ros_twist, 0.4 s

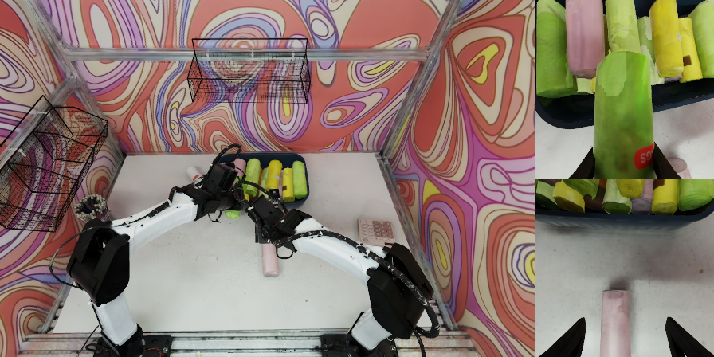R 300 -81 132, 54 4 -84, 6 -100 -1, 71. L 410 40 137, 58 -26 -77, -18 -96 19, 36. Camera -119 -61 885, 63 0 -77, -1 -100 0

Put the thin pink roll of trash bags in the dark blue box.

right_twist: {linear: {x: -0.156, y: 0.052, z: -0.054}, angular: {x: 0.00, y: 0.00, z: 0.13}}
right_gripper: {position: 0.072}
left_twist: {linear: {x: 0.151, y: -0.109, z: -0.011}, angular: {x: -0.13, y: -0.05, z: 0.21}}
left_gripper: {position: 0.000}
